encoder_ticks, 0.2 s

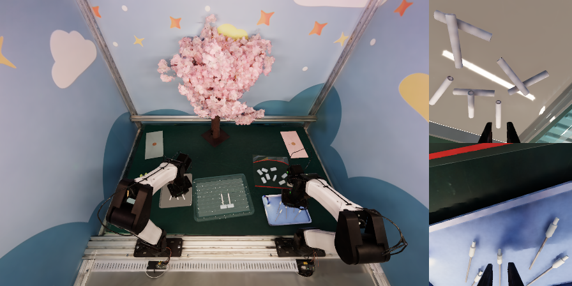R joints 4 73 38 -55 0 17, 177 -296 34, -1 -1 -100, -24 -97 1, 17. L joints -18 90 53 -54 1 -50, 233 227 35, -3 -1 -100, 52 -85 -1, 16. Camera -128 66 883, 63 0 -77, 0 -100 0
2091,2879,2480,1418,2050,2246,17,1843,3075,2651,1434,2062,1483,16

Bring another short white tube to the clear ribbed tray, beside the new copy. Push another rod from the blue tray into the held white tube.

2091,2879,2480,1418,2050,2246,17,1845,3074,2642,1457,2052,1485,16
